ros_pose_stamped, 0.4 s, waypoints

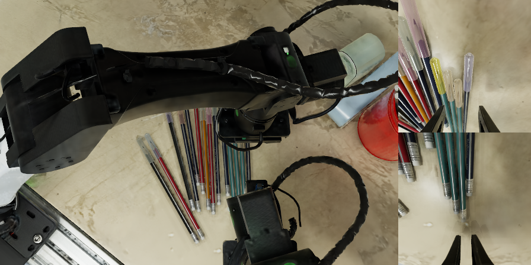R 180 -69 28, 5 6 -100, 62 -79 -2, 15. L 332 53 38, -9 -4 -100, 63 -78 -3, 39. Camera 150 14 756, 19 14 -97, 61 -79 0
right_pose: {position: {x: 0.1802, y: -0.0692, z: 0.0279}, orientation: {x: -0.944, y: -0.326, z: -0.032, w: 0.021}}
right_gripper: {position: 0.0146}
left_pose: {position: {x: 0.3319, y: 0.0532, z: 0.0378}, orientation: {x: 0.942, y: 0.332, z: -0.048, w: 0.003}}
left_gripper: {position: 0.0387}

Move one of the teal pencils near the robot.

right_pose: {position: {x: 0.1829, y: -0.0661, z: 0.0284}, orientation: {x: -0.945, y: -0.325, z: -0.041, w: 0.024}}
right_gripper: {position: 0.0136}
left_pose: {position: {x: 0.3351, y: 0.0496, z: 0.0374}, orientation: {x: 0.945, y: 0.326, z: -0.041, w: 0.009}}
left_gripper: {position: 0.0379}
